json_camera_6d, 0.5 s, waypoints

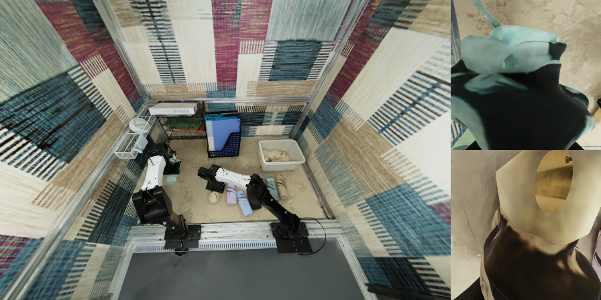R -63 275 897, 1 64 77, 97 19 -17, 70. L -323 142 832, 0 47 88, 100 -3 1, 46. Camera 889, -1 -63 -78
{"right": {"position": [-0.063, 0.275, 0.897], "rotation": [0.254, -0.749, 0.612, 0.967, 0.189, -0.171], "gripper": 0.070}, "left": {"position": [-0.323, 0.142, 0.832], "rotation": [-0.030, -0.881, 0.472, 1.000, -0.027, 0.013], "gripper": 0.046}}

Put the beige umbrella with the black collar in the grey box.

{"right": {"position": [-0.062, 0.275, 0.896], "rotation": [0.264, -0.748, 0.609, 0.964, 0.190, -0.185], "gripper": 0.033}, "left": {"position": [-0.323, 0.142, 0.832], "rotation": [-0.026, -0.882, 0.471, 1.000, -0.024, 0.011], "gripper": 0.033}}
